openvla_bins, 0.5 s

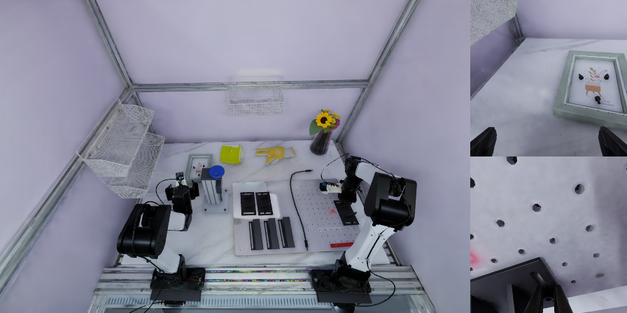R 513 209 918, 13 68 72, 35 -71 61, 8. L -256 134 924, -30 -46 84, 96 -15 25, 95. Camera 879, -3 -65 -76

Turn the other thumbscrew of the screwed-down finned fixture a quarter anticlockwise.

127 129 127 126 88 82 0 128 128 128 128 128 128 255
